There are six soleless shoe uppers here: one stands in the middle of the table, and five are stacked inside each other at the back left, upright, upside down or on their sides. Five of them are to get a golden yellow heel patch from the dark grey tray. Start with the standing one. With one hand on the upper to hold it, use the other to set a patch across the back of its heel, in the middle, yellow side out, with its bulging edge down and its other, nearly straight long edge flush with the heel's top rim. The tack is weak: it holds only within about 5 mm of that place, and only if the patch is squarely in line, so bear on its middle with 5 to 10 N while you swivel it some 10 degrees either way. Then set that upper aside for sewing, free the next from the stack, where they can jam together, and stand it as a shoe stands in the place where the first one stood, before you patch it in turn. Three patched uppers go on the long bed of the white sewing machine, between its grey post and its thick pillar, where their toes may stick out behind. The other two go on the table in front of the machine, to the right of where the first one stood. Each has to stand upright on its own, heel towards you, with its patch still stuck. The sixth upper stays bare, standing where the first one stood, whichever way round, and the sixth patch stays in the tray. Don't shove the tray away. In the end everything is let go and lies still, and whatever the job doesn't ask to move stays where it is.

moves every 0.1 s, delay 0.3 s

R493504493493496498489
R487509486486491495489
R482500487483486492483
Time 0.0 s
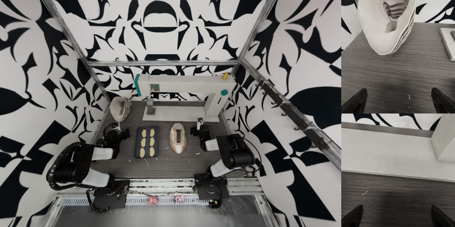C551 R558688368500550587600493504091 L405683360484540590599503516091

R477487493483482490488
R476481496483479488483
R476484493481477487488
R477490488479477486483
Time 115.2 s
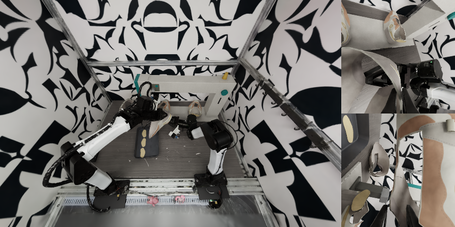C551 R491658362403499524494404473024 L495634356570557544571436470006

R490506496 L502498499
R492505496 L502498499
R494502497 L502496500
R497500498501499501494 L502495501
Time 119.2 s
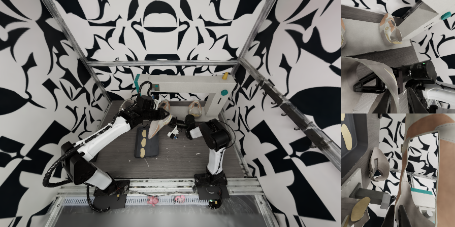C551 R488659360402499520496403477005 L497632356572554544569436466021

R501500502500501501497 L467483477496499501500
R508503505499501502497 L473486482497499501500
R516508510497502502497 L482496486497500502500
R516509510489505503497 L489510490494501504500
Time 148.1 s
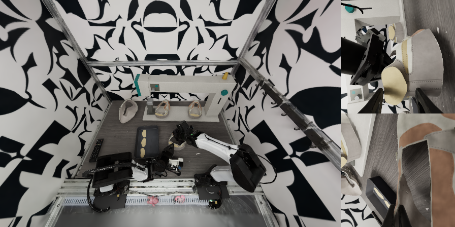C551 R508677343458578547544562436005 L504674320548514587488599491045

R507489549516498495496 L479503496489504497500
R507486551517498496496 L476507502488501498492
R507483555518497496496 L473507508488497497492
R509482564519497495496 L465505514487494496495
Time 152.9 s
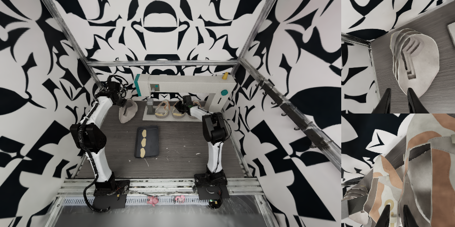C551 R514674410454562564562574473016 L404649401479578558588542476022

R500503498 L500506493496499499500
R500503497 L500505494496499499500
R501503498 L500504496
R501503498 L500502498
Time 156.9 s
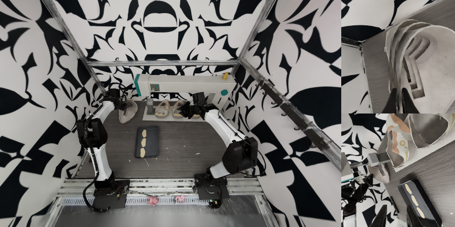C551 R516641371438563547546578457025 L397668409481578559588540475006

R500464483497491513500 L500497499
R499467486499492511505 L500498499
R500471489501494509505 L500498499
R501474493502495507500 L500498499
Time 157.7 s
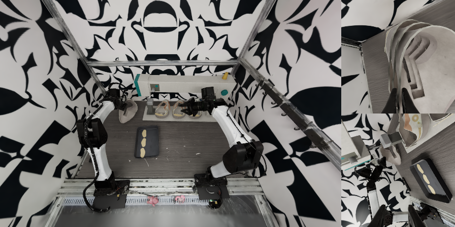C551 R518628365421551534533582453029 L397668409481578559588540475006

R501483498502496504500 L500498499
R500485499503496503500 L500498499
R499487499503497503500
R499491499503497502500
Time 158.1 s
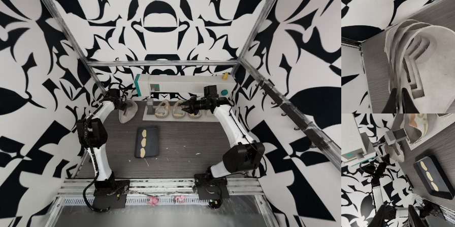C551 R519623364419548533530583454029 L397668409482578559588540475006

R500492500502498502500
R500492500502498501500
R500493500502498501500
R500493500503498501500
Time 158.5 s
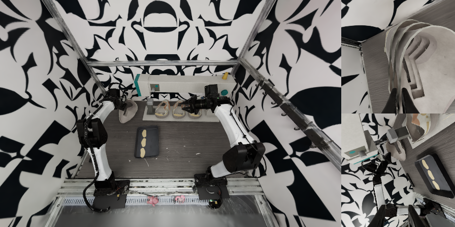C551 R519622364417547532530584455029 L397668409482578559588540475006

R500495500
R500497500
R499498501
hold
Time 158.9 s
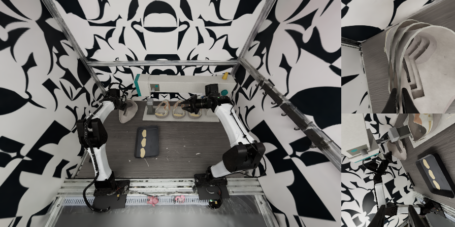C551 R519621364417545532530585456029 L398668409482578559588540475006

hold
hold
hold
hold
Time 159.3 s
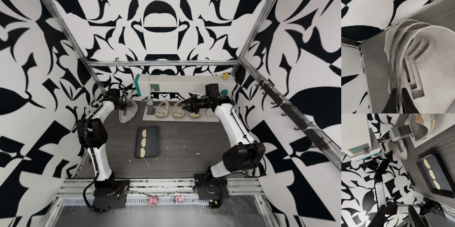C551 R519620364416545531530585457029 L398668409482579559588540474006

R503500500499501498487 L497504508502500501517
R506500501499502496487 L494510517505501501517
R513499500498505491493 L492518522505502502514
R519501499498508487500 L490526526506502502500
R524500499498511484500 L490536527504502502500
R525501499497512483500 L491540527503502502500
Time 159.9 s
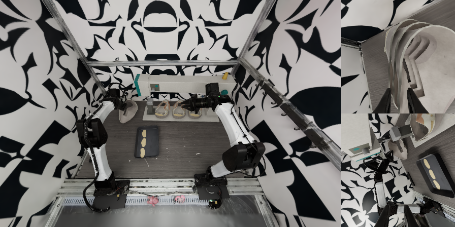C551 R519619364417546532530585457017 L397668409482578560588540474022

R527496496498516484500 L492538526503502501500
R528492493500519484500 L496538525502502500500
R525488481499516488500 L501539521
R521478468499511492500 L506541516498503498500
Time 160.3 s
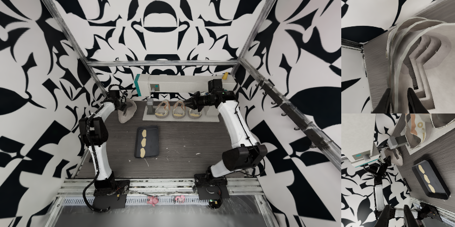C551 R524615364426554539537582456017 L392673413479576562586544476022

R517473462499507496500 L509543512496504498500
R513473458497502500500 L510543508495504497500
R513477457494499503500 L511543505495504497500
R511480459493496505500 L513543503495504496500
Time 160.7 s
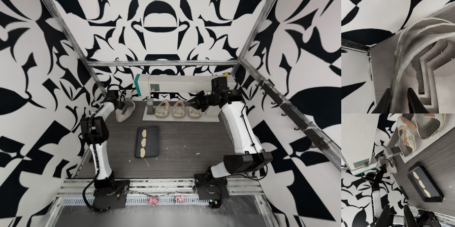C551 R529611360436561546540578452017 L388674418476573564586547479022

R511475461491491510500 L513543503495504496500
R510473464492490517500 L513543503494504496500
R505484474493492515500 L513543503494504496500
R497498479492493510500 L513542501494504496500
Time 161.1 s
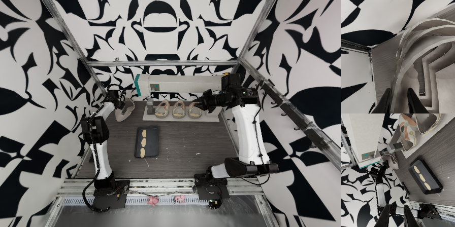C551 R534601350434560546537579451017 L388674419475572565585548480023

R492502485494494506500 L515541500494505496500
R494502490496496503500 L515541500493505496500
R496503493497498502500 L513538498493504496500
R497503495497498501500 L513536495492503496495
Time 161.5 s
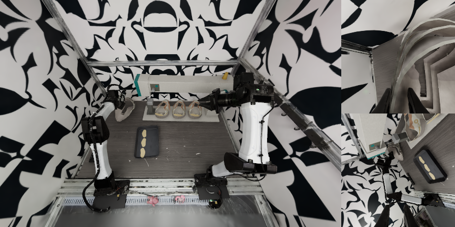C551 R537595345426553541530581450017 L387675420475571566585548480023

R498503496497499501500 L513536494492503496495
R498503496497499501500 L513536494492503496495
R499504496497500500500 L513536494492503496506
R499504496497500500500 L514536493491503496500
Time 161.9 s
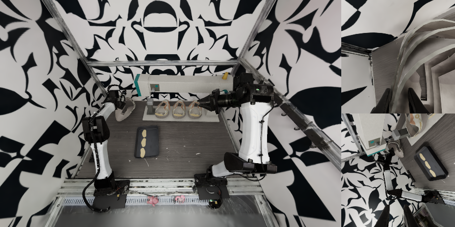C551 R536595344424552540530582450017 L387675421475570567585549480023

R499502496 L514536493491503496500
R499501496 L514536493492503496500
R500501497 L513536493492503496500
R500501497 L514536493491503496500
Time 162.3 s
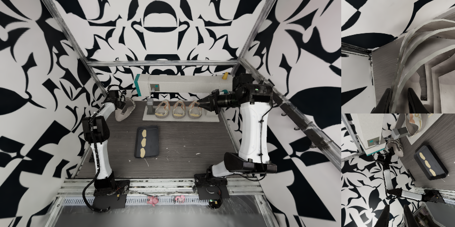C551 R536595344424552539530581450017 L387675421475570567585549480023

R500501497 L514536493491503496500
R501501497 L513536493492503496500
R501501497 L514536493492503496500
R501501497 L513536493491503496500
R500501497 L514536493491503496500
R500501497 L514536493491503496500
R500501497 L514536493492503496500
R500500500500500500500 L500500500500500500500
R500500500
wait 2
L501502500500500500514
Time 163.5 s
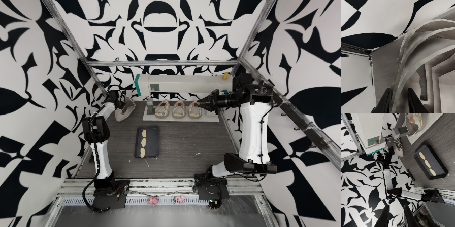C551 R536595343423552539530581450017 L387675421475570567585549480023

L501502500499500500508
L501497497
L498486495
L497477493502497502500
L499474490502497502500
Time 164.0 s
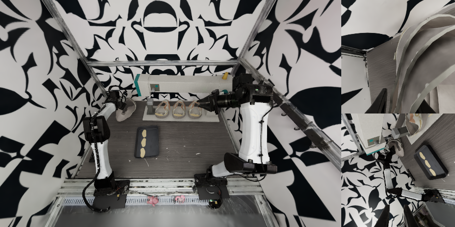C551 R536595343423552539530581450017 L389678421478572566585547477032

L502469487502497502500
L504465486502497502500
L506460486503497502500
L506455487504497501500
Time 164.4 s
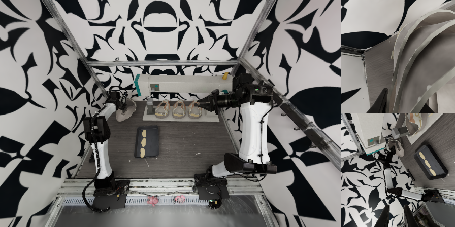C551 R536595343423552539530581450017 L390679420478573565585547476031

L505451486505496501500
L504449486505496501500
L505445483506496502500
L506441480506496502500
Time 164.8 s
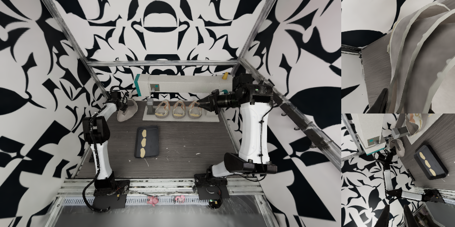C551 R536595343423552539530581450017 L393678417479575563585546473031

L509435478508495502491
L511430478509495502491
L505439484509495502495
L497447491510495502500
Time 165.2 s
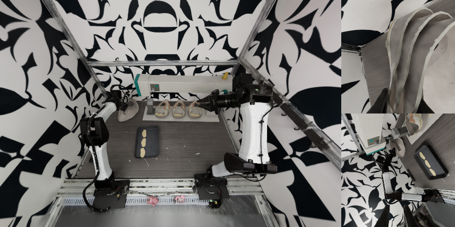C551 R536595343423552539530581450017 L397672412480576561585545472029

L491459495509494502500
L488468496507494502500
L488468497507494502500
L488467498508494502500
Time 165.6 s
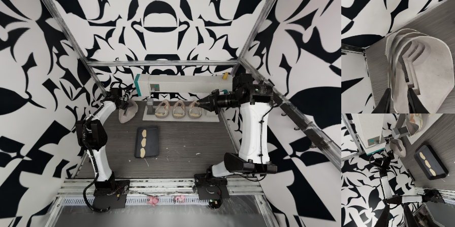C551 R536595344423552539530581450017 L403663408481575563585545471022

L490467499508495502500
L493472500507497501500
L495483501505498501500
L497496502
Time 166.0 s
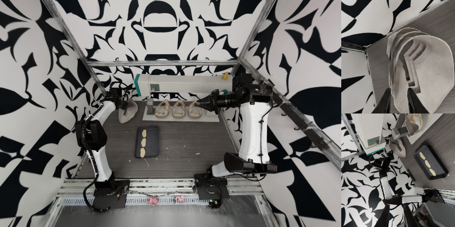C551 R536595344423552539530581450017 L402661407479574563585546474022

L498503503
L498504503
L499505502
L500505501
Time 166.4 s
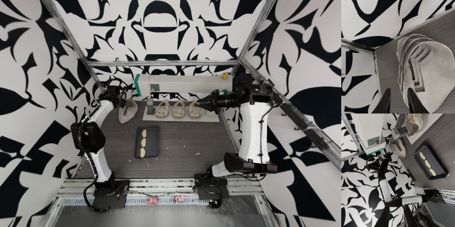C551 R536595344423552539530581450017 L401654407477571567585548479022

L501506501
L501506501
L501505501
L501505500
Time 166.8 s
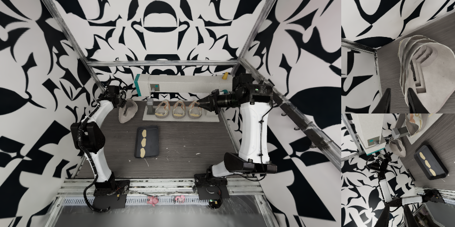C551 R536595344423552539530581450017 L400654407476570568585549480022

L501505500
L501515497495504495500
L502525494492507491500
L499532494490508490500
L497537494489507491500
L501531495491506494500
L503526499493505496500
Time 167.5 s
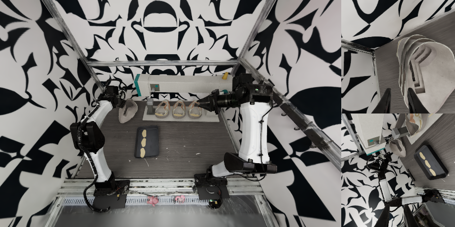C551 R536595344423552539530581450017 L399656407480571567587545478022

L504520501495505498500
L502518503496504498500
L500515503497503499500
L499512504498503499500
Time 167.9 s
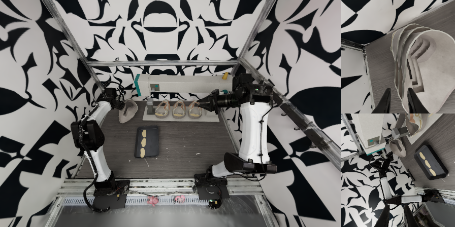C551 R536595344423552539530581450017 L397663407486576563588538473022

L500508505
L500508507
L501506507
L501504505
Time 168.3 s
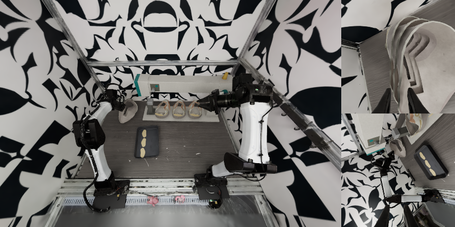C551 R536595344423552539530581450017 L396668407487579560588537471022

L501500504
L501498504
L502499503
L502499503500502500494
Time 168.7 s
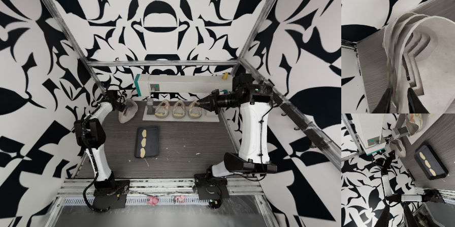C551 R536595344423552539530581450017 L396671407488579560588536470022

L502499502500501500494
L501498502500501500494
L501499500
L501499500499501500485
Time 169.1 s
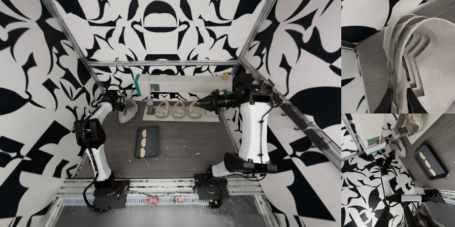C551 R536595344423552539530581450017 L396670408488579560588536470018

L501499499499500500486
L501502498499500500495
L501502498499500500495
L501502498499500500495
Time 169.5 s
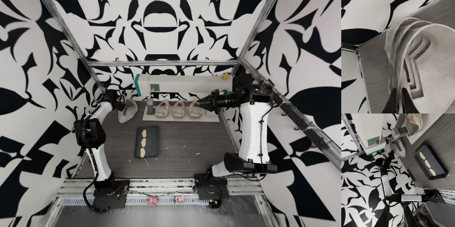C551 R536595344423552539530581450017 L396669409489578561588537469006

L501501498
L501502498
L501502498
L501501498
L501501498
L501501498
L500502498
L500501498
L500501498
L500501498
L500501498
L500501498
L500501498
L500501498
L502498494
L505495490498499500495
L508490484
L511485479
L516478474
L519471474498499500495
L521461478502500500495
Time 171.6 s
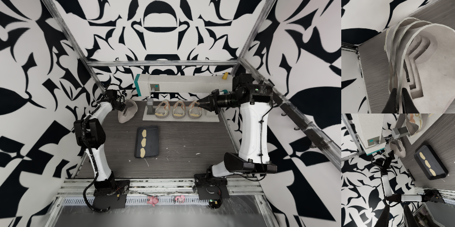C551 R536595344423552539530581450017 L397669407488579561588537469006

L521452482505500499495
L515456490508499499495
L508463497508498499495
L502471502508498499496
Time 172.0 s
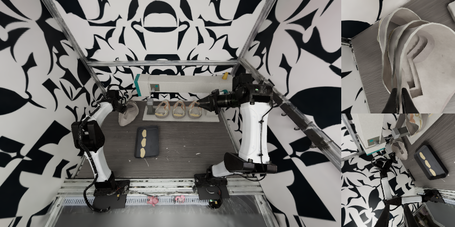C551 R536595344423552539530581450017 L402667399489583555587535465006

L499476504508498500496
L499475505508498500496
L499475506509498500496
L499475506509498500496
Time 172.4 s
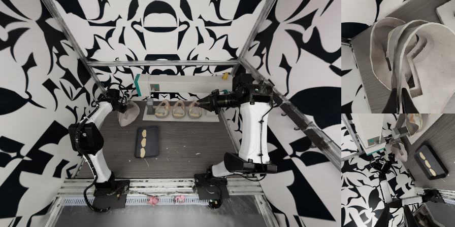C551 R536595344423552539530581450017 L405663396490583554587534465005

L499477506508499500496
L500483506507499500496
L500493506504500500496
L500500504
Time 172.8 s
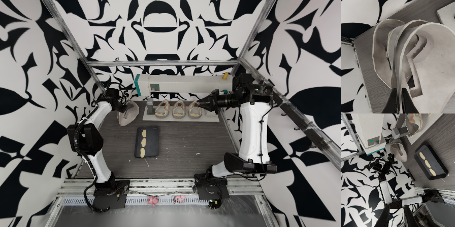C551 R536595344423552539530581450017 L405660396489582556588535467005

L501503502
L501504501
L501504501
L501504500
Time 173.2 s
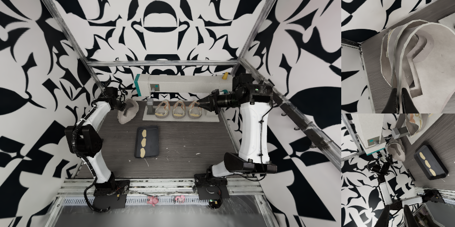C551 R536595344423552539530581450017 L405656397489579561588536469005

L501504500
L501504500
L500504500
L500504500
L500504500
L510494493505505498496
L520485487512509496496
L521481486512509496496
L524465484517511495496
L525456484522513495496
L524462478521513495496
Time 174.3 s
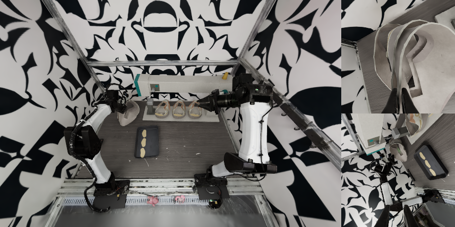C551 R536595344423552539530581450017 L407660393491579561588535467005

L526466474519515495496
L528466476519515495496
L528469476518515495496
L529469474518515495496
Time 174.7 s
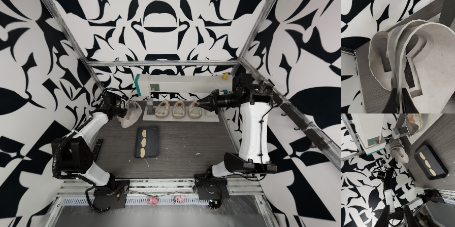C551 R536595344423552539530581450017 L413654385501570571586535464005

L530468473519516495496
L527470477518515495496
L528468476519516495496
L530467475520516495496
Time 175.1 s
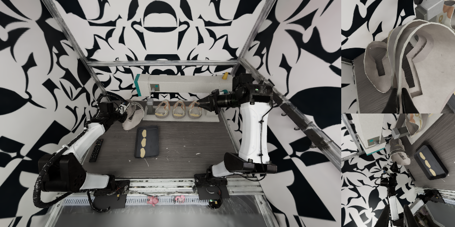C551 R536595344423552539530581450017 L420650374514560579583536458005

L526471479518515496496
L529469477519516496496
L529467477520517496496
L525472480517514497496
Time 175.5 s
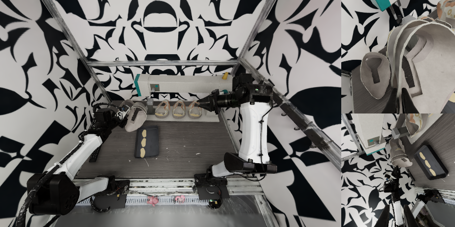C551 R536595344423552539530581450017 L427646365526548584580538453005

L528469478519516497496
L529467476521517497496
L524473480517514497496
L526470478519515497496
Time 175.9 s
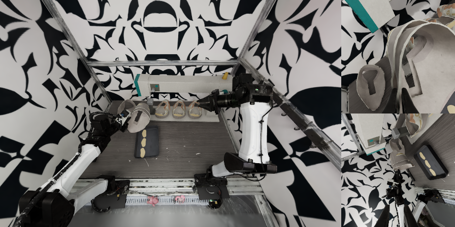C551 R536595344423552539530581450017 L434641357539536585575542449005

L527467476521516497496
L522473480517513497496
R500498502502500500500 L524470477519514497496
R500496504504500500500 L526467476521515497496
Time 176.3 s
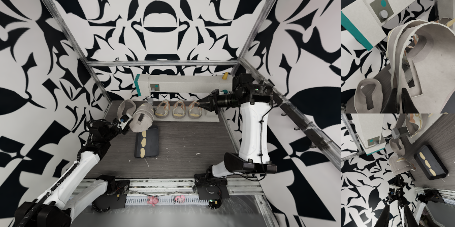C551 R536595344423552539530581450017 L441636351550522583570546445005

R485497503501497504507 L527469474522516497496
R469498502499493508507 L526469475521515497496
R457499502498491511500 L523469478521514497496
R469493508503495509500 L515474484516510497496
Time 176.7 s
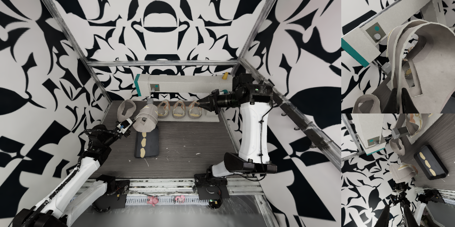C551 R536595344423552538530581450018 L448631344562509578564552444005

R470487514508497510506 L514475484516510497496
R466484516510496512506 L516475483517510497496
R460486514509494513500 L519476481518511497496
R459488513505493515500 L523475480520514497496
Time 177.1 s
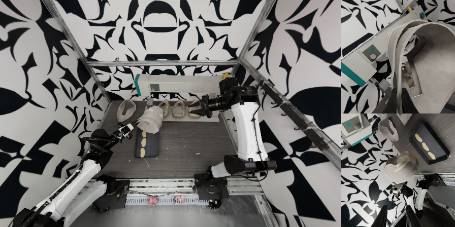C551 R525601338417551521529573438024 L454626338571496570559558444005

R463488513504494516500 L523475481520514497496
R471486514507495514500 L517479485517511498496
R478485513507495514500 L516478484517510498496
R483483513508495514500 L515480485517509498496
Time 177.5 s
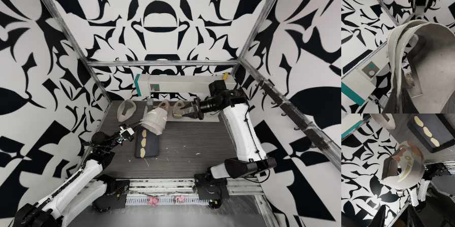C551 R514604335412546509528566430028 L461622333579485559553565445005

R485487513506495513500 L515483487516509498496
R486489513507495512500 L511486490513507498496
R487492517508495511500 L509488493511505499496
R488495519508495510500 L509490494509504499496
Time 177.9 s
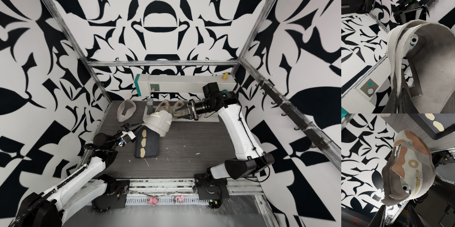C551 R509605334408539500525560424028 L466617329585476547549571449005

R489497521508495510500 L510492496507504499496
R489498520507495509500 L509493498506504500496
R490498518508494509500 L508493499506503500496
R491498517509494509500 L508491500506503500496
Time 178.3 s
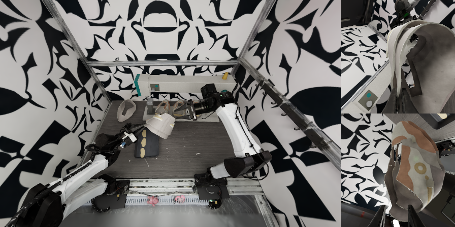C551 R507605333406533494525555420028 L470616327588472539546574451005

R492494516511495509500 L506489500505502499496
R493490514513496509500 L503488501505501499496
R494488514515497508500 L501488501504500499496
R495488514516498507500 L500488502504499499496
